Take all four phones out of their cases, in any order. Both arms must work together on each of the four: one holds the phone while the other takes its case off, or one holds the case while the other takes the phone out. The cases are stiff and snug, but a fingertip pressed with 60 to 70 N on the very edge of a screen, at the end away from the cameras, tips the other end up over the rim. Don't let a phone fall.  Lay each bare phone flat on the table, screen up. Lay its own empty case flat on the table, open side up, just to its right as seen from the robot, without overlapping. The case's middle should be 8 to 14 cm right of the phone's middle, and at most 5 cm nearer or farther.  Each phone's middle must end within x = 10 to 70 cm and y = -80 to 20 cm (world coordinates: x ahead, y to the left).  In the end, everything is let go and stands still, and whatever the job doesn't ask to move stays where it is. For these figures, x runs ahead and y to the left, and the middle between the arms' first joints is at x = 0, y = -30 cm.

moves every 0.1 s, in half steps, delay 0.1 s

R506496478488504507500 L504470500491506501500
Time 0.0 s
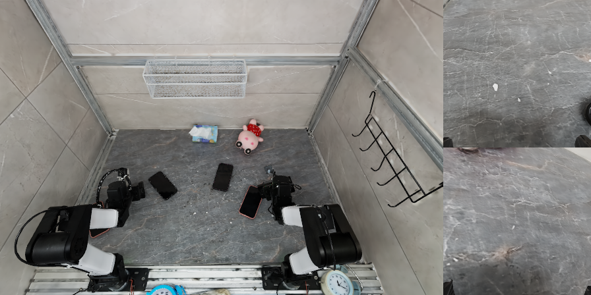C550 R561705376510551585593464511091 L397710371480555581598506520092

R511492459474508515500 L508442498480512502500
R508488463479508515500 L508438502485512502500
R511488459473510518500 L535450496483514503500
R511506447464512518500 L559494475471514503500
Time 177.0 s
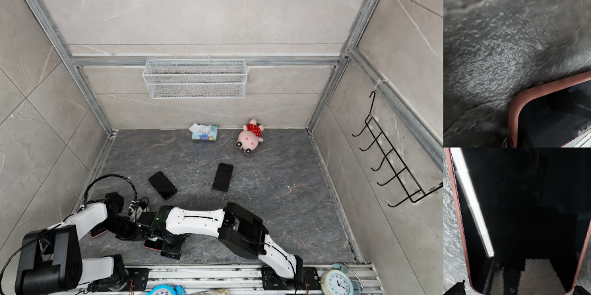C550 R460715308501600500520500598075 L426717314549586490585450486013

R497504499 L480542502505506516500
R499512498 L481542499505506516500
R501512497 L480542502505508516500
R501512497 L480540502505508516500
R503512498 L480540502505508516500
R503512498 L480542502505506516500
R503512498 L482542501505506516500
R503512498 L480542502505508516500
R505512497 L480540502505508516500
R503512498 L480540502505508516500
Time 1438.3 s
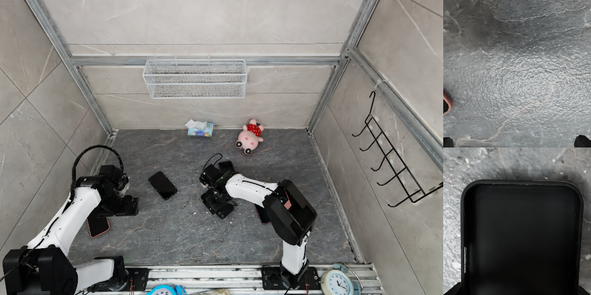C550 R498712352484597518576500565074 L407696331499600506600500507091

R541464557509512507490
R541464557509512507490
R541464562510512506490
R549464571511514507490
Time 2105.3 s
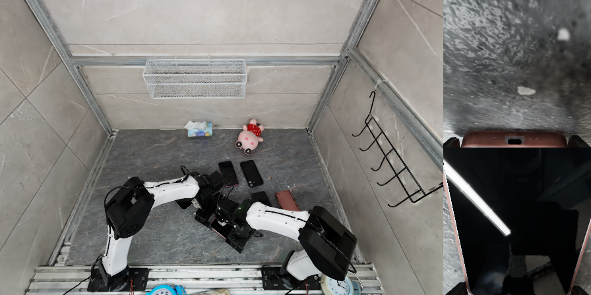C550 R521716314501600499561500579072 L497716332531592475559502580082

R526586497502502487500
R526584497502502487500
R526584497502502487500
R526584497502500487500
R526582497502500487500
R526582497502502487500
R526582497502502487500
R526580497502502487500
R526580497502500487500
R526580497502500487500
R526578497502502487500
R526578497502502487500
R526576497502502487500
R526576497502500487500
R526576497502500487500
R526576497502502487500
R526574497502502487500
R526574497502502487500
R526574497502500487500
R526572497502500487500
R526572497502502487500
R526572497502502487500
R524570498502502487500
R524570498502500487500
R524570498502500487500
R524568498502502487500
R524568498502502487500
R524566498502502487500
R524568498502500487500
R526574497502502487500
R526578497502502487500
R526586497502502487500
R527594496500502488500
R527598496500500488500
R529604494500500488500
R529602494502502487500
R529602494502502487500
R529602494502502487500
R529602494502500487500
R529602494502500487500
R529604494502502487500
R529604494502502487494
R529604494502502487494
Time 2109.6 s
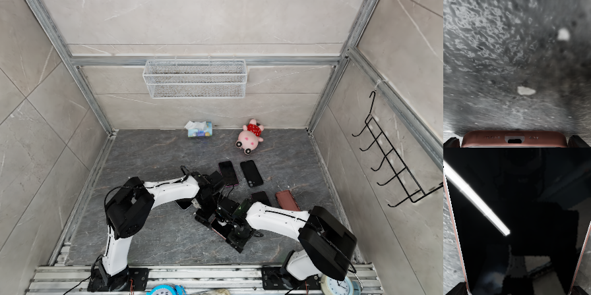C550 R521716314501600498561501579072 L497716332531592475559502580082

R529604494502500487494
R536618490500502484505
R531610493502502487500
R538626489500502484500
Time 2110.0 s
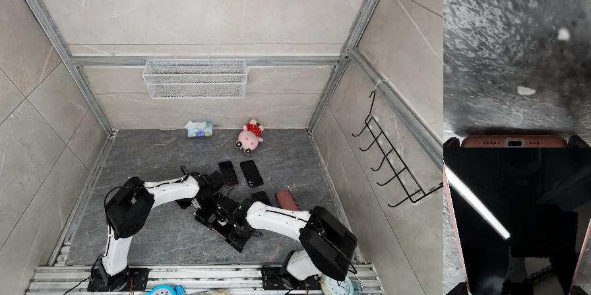C550 R521716314500600498561501579071 L497716332531592475559502580082

R531616493502502487500
R538634489500502484500
R531622493502502487500
R538640489500502484500
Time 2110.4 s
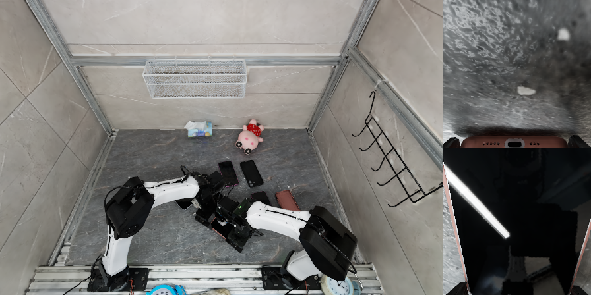C550 R521716314500600498561501579071 L497716332531592475559502580082

R533628492502502487500
R541646490500502484500
R534624494504502486500
R536628495503502485500
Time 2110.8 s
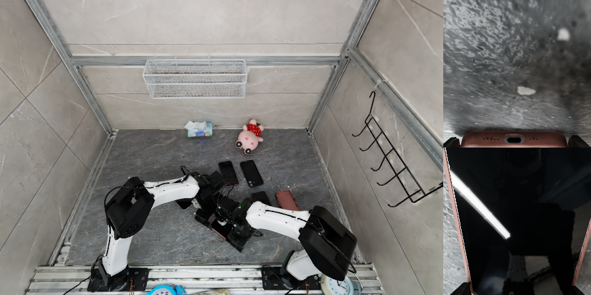C550 R520715314500600498561502579066 L497716332531592475559502580082

R533604497504502486500
R500500500500500500500
R500500500500500500500
R503514501
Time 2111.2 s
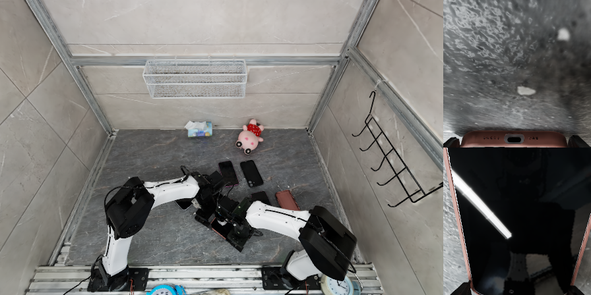C550 R520714314501600497561502579066 L497716332531592475559502580082

R503516501
R503508501
R503508498
R503502498 L498490504
R503498498 L494478506
R503490498 L489468509
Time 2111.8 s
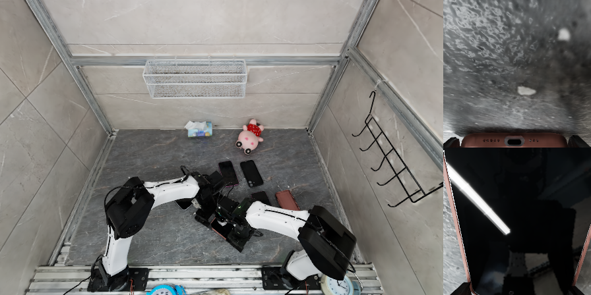C550 R521715314501600497561502579066 L496716332530592475559502580082

R502484499 L486458515
R497482502509500511519 L483458519507516496460
R493482504520500523519 L483462519514530492460
R490484506529500534511 L486468515517544490460
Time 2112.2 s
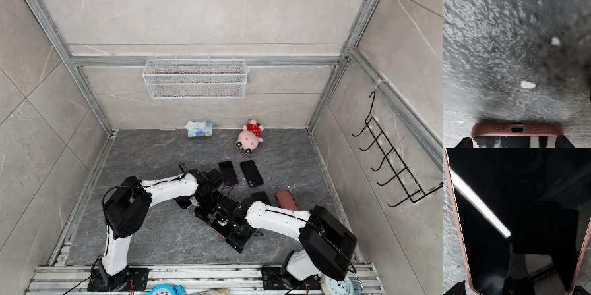C550 R521714313498600499561502579084 L494712334529592474563502578043

R484486509532502539500 L485472514520552491469
R475486517534502543500 L485474518522554490479
R470486520537502543500 L484474521524556490494
R470484520528502532500 L483474519524556490500
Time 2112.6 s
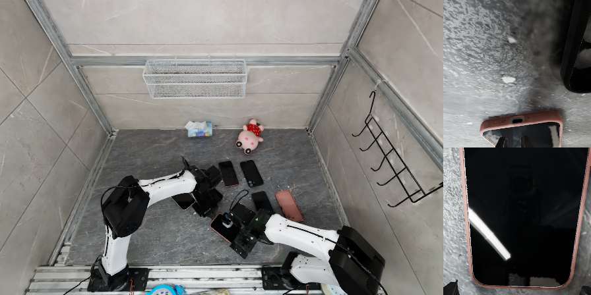C550 R523714312481597513561501579084 L492711334527593474580494560013

R470484520520502523500 L483474519524558490500
R471484522511504515500 L484472521524558490500
R479488515509504511500 L485470522525558488500
R484490512507504508500 L484472523523558489500
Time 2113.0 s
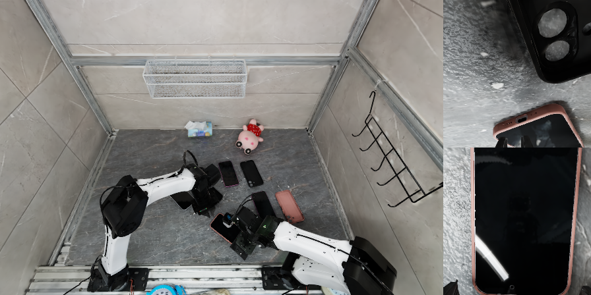C550 R521714313475595518560501580084 L490710336524594475592486536013

R484490509507504508500 L484472521524558490500
R486492508504502507500 L488474519524558490500
R490492506503502505500 L493478516524558490500
R496494505 L502484508524558490500
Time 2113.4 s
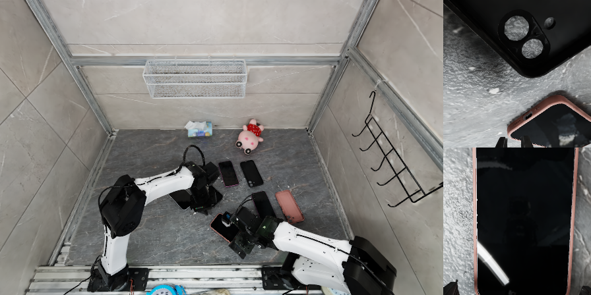C550 R520713314473594520561501579084 L488709337522594476597480512013

R497496502 L510490506524558490500
R498496501 L517494502524560490500
L521498497523560489500
L521498500518546492500
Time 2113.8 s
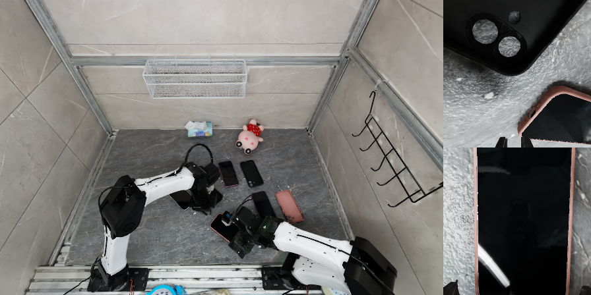C550 R519713315472594521562501579084 L488709336519596477595477481013

L517500502518542492500
L516504504517538493500
L518506503518538494500
L519508501516538495500
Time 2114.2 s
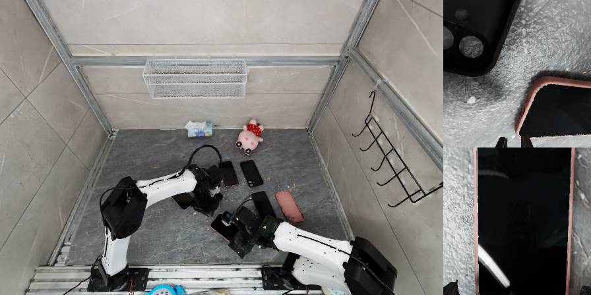C550 R519712315472594521562501579084 L490709335518596479589475463013

L518512499516540495500
L516514500516540495500
L514514504511530496500
L509514507508520498500
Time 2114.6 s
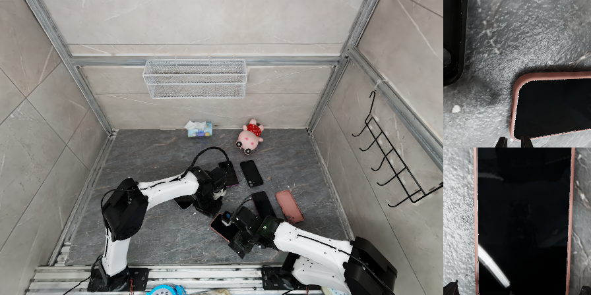C550 R519712315472594521562501579084 L492710334517597481581475447013

L506512506506512499500
L504514507505506501500
L504514507505504501500
L504514507
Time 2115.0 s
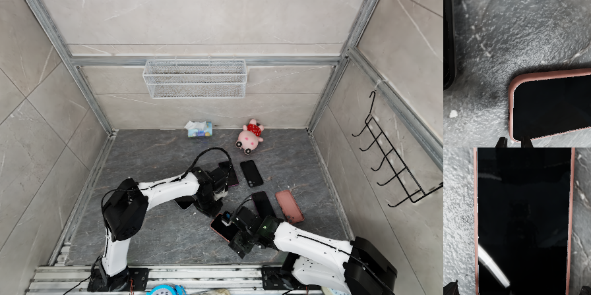C550 R519712315472594521562501579084 L492710334517597482579475444013

L505512504
L501510502
L500506500
hold
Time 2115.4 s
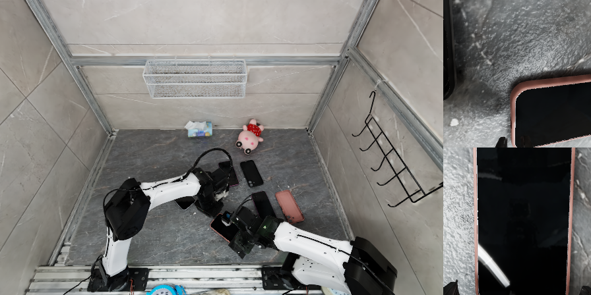C550 R519713315472594521562501579084 L492711335517597483579477443013

hold
hold
R498498504501498502486 L498504497
R498498504501498502486 L500508496
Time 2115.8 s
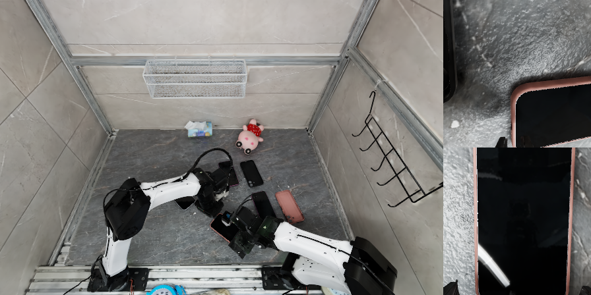C550 R519712315472594521562501579082 L492711335517597484579477443013

R498502504501498502492 L502510496
R498506504 L503512498
R498506504 L503510501
R498506504 L502508499
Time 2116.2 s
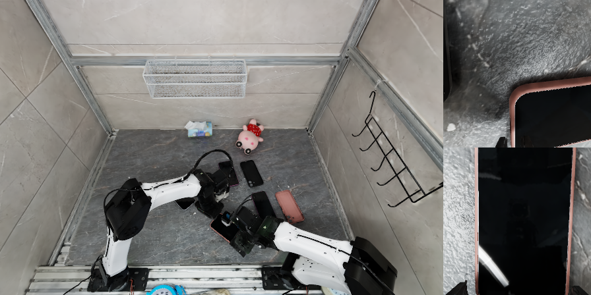C550 R519712315472594521561500579071 L492713334516597483578477442013

R498508501 L501504502
R500508500 L501502502
R500508500
R500508500
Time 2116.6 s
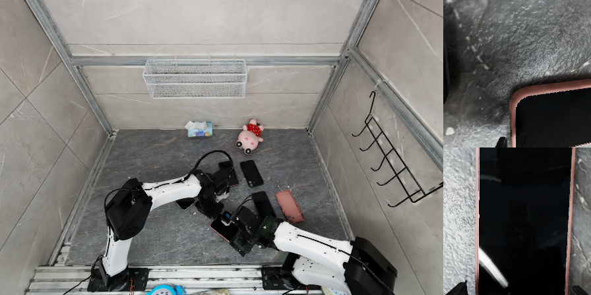C550 R519712315471593521561500579071 L492713334517597483578477442013

R502508499
R503510498
R505510497
R505508497
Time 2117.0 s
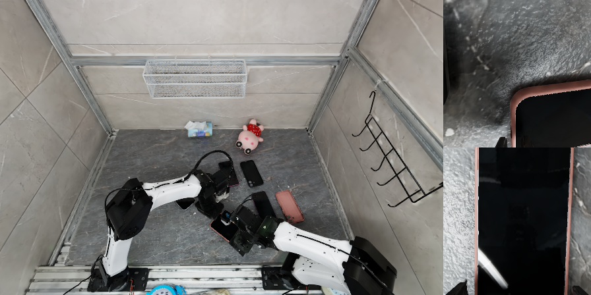C550 R519713315471593522561500579071 L492714334516597483578477442013

R503504498
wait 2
R499504498
R499508498
R500506500
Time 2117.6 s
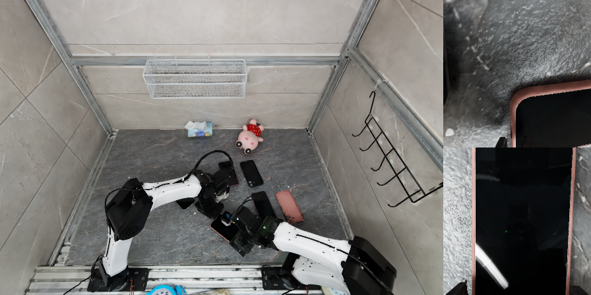C550 R519714315472593521561501579071 L492714334516597483578477442013

R500504500
hold
hold
hold
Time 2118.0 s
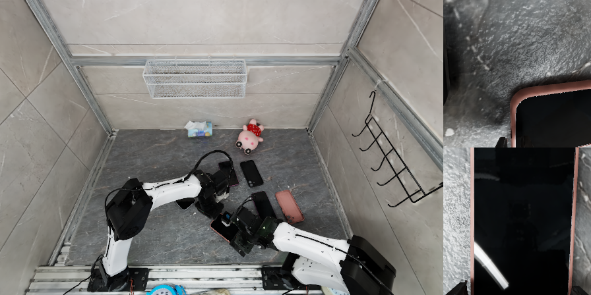C550 R519714315472594521561501579071 L492714334516597483578477442013

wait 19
R501500502
hold
hold
hold
hold
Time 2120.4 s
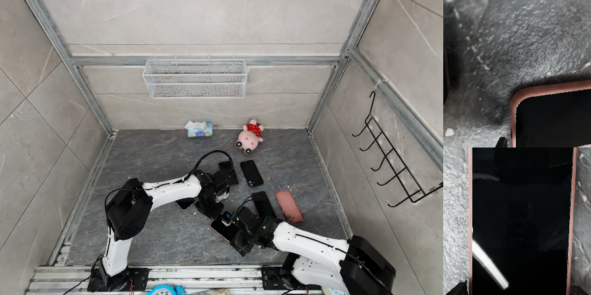C550 R519714315472594521561501579071 L492714334516597483578477442013

hold
R500502500
R500504500
R500504500
R500504500
R511514491497500495500
R521522485492500491500
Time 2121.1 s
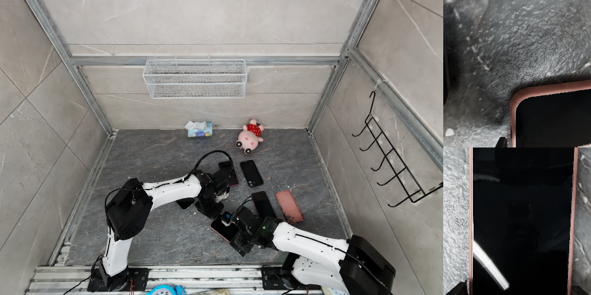C550 R519714315471593521561501579071 L492713334516597483578477442013

R533530476489500485500
R542536469486500480500
R547540466485500479500
R551542461483500475500
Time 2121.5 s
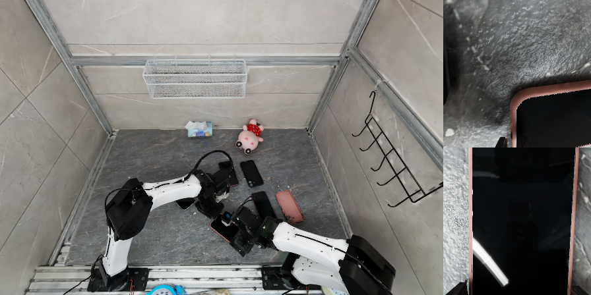C550 R519715315471593521561501579071 L492713334516597483578477442013

R556544458482500473500
R560544456481500472500
R565548453478500471500
R567550449477500469500
R571552447476500467500
R573552446476500467500
R573552446476500467500
R573552446476500467500
R573552446476500467500
R573552446476500467500
R573552446476500467500
R573552446476500467500
R573552446476500467500
R573552446476500467500
R560542456481500472500
R547532466485500479500
R534522475491500484500
R521514485494500490500
R511506491497500495500
R500498500502500499500
R500492500
R502488499
R503488501
R503490501
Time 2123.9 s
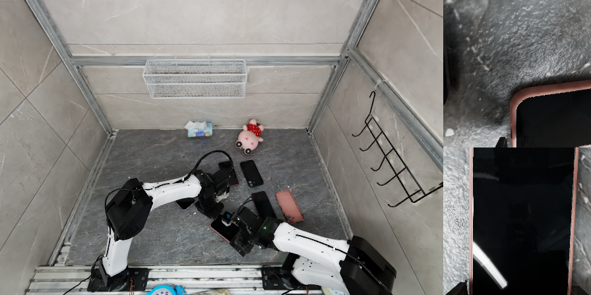C550 R519715315470593521561501579071 L493713334516597483578477442013

R503490501
R502490499
R502490499
R502490499
R501490502
R498490504
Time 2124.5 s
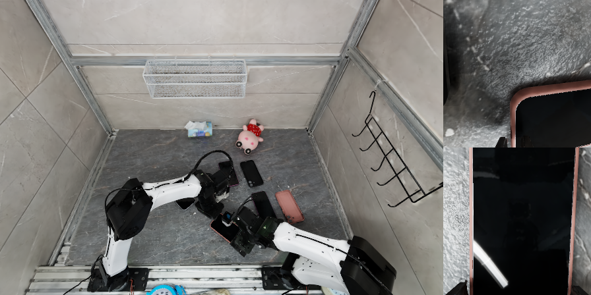C550 R519714315471594520561501579071 L493713334516597483578477442013

R498492504
R498496504
hold
hold
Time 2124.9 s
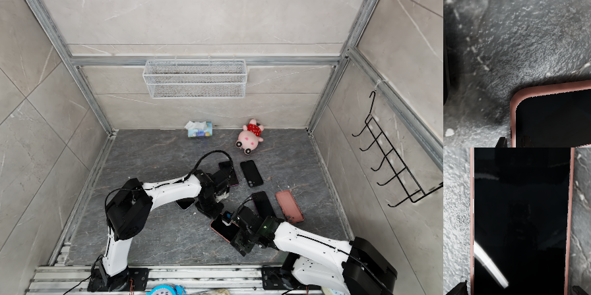C550 R519713315471594521561501579071 L493713334516597483578477442013

hold
R495500499
R494500497
R496502498
R498506501
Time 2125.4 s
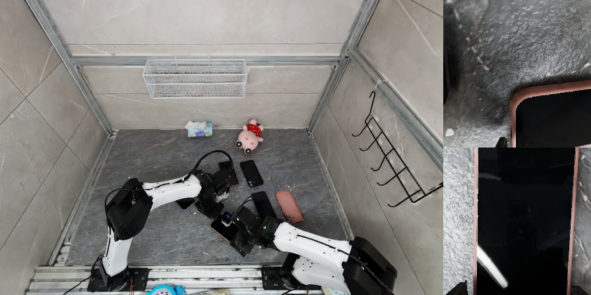C550 R519713315471594521560500580071 L493713334516597483578477442013

R499506503
R500508504
R499508503
R501508502
R501508502
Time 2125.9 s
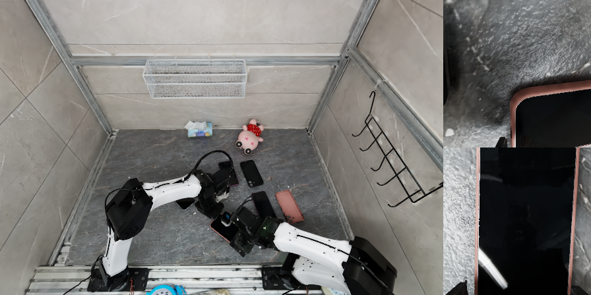C550 R519713315471593521560500580071 L493713334516597483578477442013

R503508501
R503508501
R503508498
R503508498
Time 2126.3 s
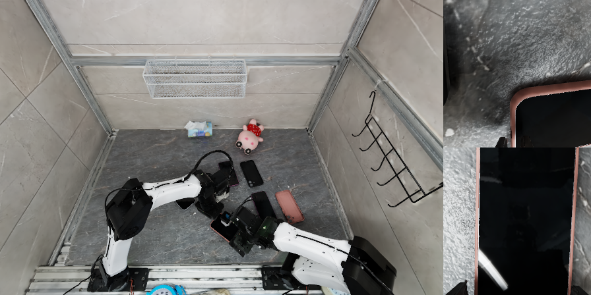C550 R518713315470593522560501580071 L493713334516597483578477442013

R505506497
R503504498
hold
hold
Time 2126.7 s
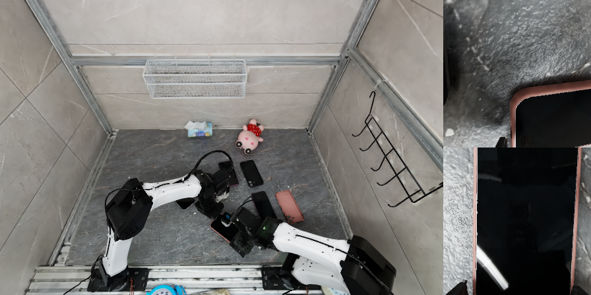C550 R519714315471593521560501580071 L493713334516597483578477442013

hold
hold
R501498502
R502498503
R502498503
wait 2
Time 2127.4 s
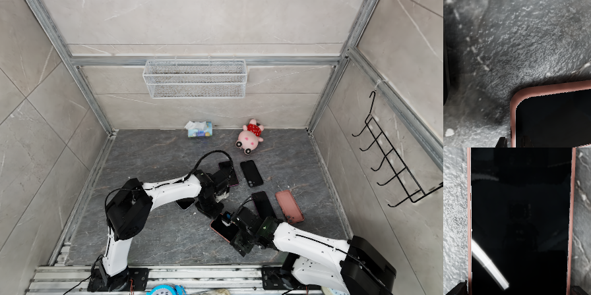C550 R519714315472593521562501579071 L493713334516597483578477442013

hold
hold
R497498499
R496498498
R496498498
R496498498
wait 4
R496498498
R495498496
R496498498
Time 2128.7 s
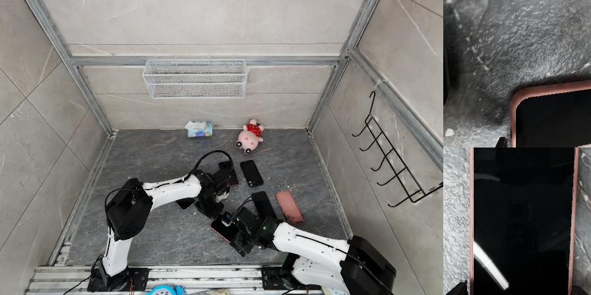C550 R519714315471593521560501580071 L493713334516597483578477442013

hold
hold
hold
hold
hold
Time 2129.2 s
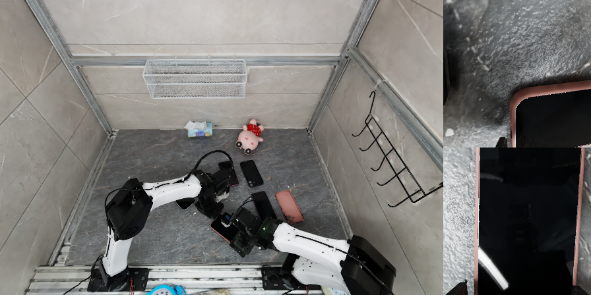C550 R519714314471593521560501580071 L493713334516597483578477442013

hold
hold
hold
hold
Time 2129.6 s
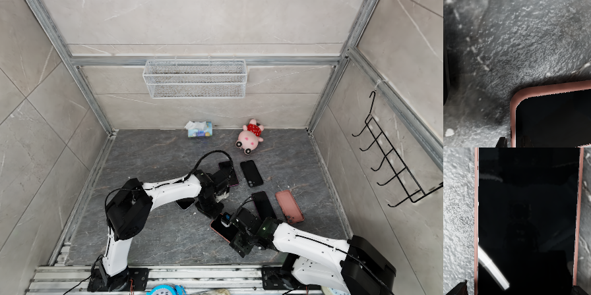C550 R518714315471593521561501579071 L493713334516597483578477442013

hold
R501500502
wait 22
R503500501
hold
hold
hold
hold
hold
hold
hold
hold
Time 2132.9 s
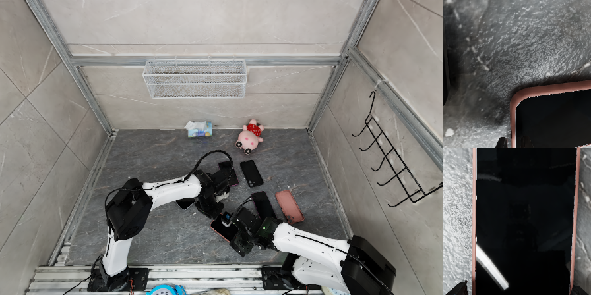C550 R519714315472594521561501579071 L493713334516597483578477442013

hold
hold
hold
hold
R500502500499502498500
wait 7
R499496503
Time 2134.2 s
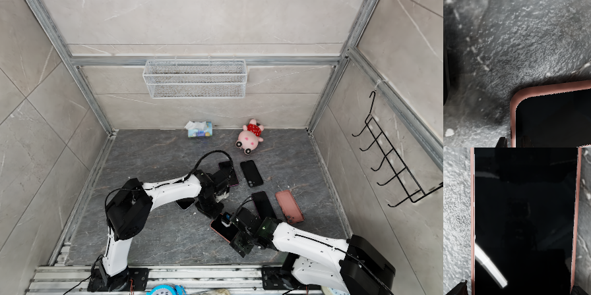C550 R519715315472594521561501579071 L493713334516597483578477442013

R499496503
R499496503
R497496502
R497496502
R497498502
hold
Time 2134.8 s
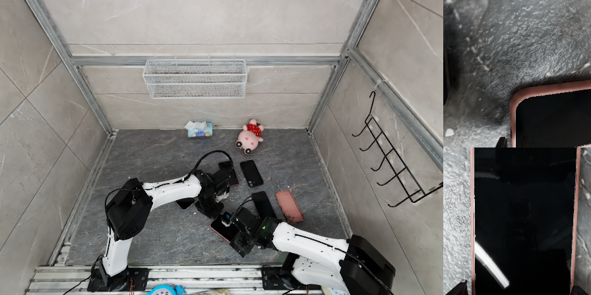C550 R519714315472594521562501579071 L493713334516597483578477442013

hold
hold
R499498503
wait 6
R501500502
hold
hold
hold
hold
hold
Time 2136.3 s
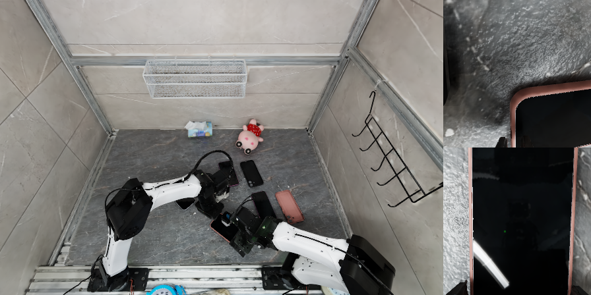C550 R519714315472594521562500579071 L493713334517597483578477442013

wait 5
R500502500
R500504500
R500504500
R502506499
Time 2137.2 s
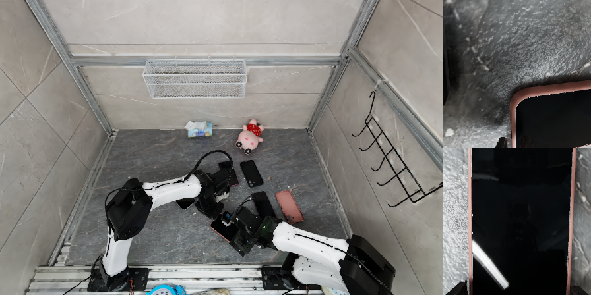C550 R519714315472594522561500579071 L493713334517597483578477442013

R513516490495500496500
R524526481492500491500
R535534473486500485500
R539538468485500483500
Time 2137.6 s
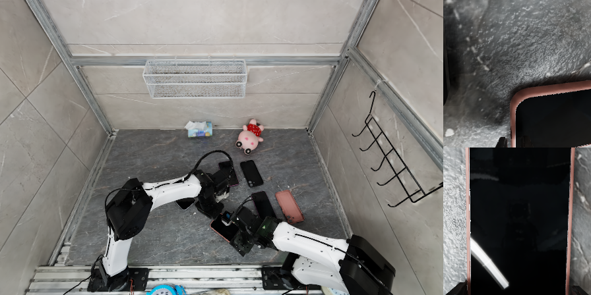C550 R519714316472593522562500579071 L493713334517597483578477442013

R545542462483500480500
R550544459481500476500
R555548456480500474500
R560550451479500473500
R563552449478500471500
R568554446476500470500
R572556444475500468500
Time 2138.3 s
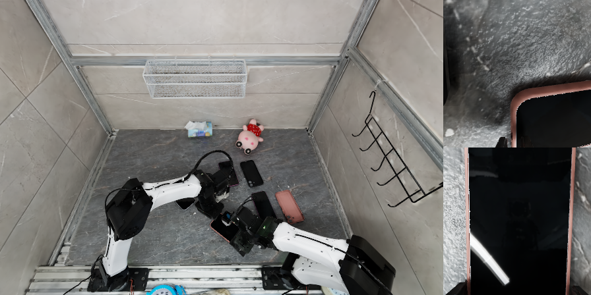C550 R519715316471593522562501579071 L493713334517597483578477442013

R571556442475500468500
R569554443476500467500
R570552445476500467500
R570552445476500467500
R570552445475500468500
R570552445475500468500
R569552443475500468500
R569552443475500468500
R570552445476500467500
R557544455480500474500
R543534463485500479500
R530524473489500485500
R521516481492500491500
R512510488494500494500
R499502498499500498500
R499496498
R501490497
R502490496
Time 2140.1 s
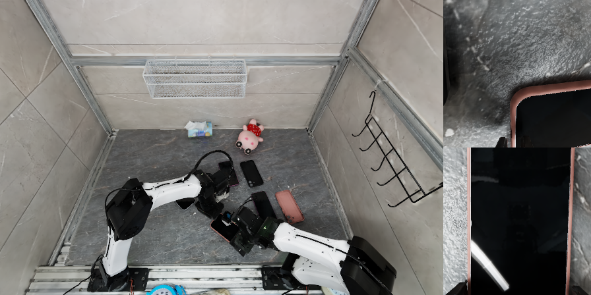C550 R519714316471593522562501579071 L493713334517597483578477442013

R502492496
R502496496
R504498495
R502498496
